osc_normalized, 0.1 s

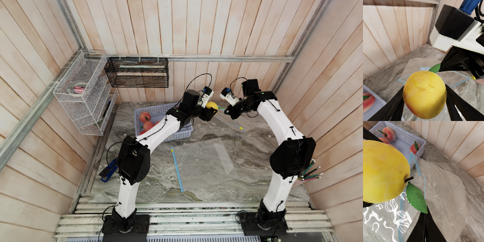R 469 -182 235, 43 42 -80, 70 -71 0, 1. L 466 -90 270, 55 -73 -41, -75 -65 13, 71. Camera -117 72 882, 63 -2 -77, -2 -100 1

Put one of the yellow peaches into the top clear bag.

[0.000, 0.000, 0.000, 0.000, 0.000, 0.000, 1.00, -0.029, -0.067, -0.026, -0.004, -0.006, -0.008, -0.44]
